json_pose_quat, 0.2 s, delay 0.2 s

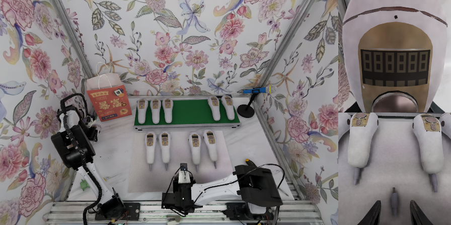R 146 0 48, 80 1 -60, 2 -100 2, 42. L 346 516 66, 4 -3 -100, -6 -100 3, 59. Camera -136 62 875, 64 1 -76, 0 -100 -1
{"right": {"position": [0.146, 0.000, 0.048], "rotation": [0.005, 0.893, 0.016, 0.449], "gripper": 0.042}, "left": {"position": [0.346, 0.516, 0.066], "rotation": [0.015, 0.999, -0.029, 0.021], "gripper": 0.059}}

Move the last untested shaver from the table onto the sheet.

{"left": {"position": [0.349, 0.515, 0.089], "rotation": [0.006, 0.999, -0.030, 0.045], "gripper": 0.034}}
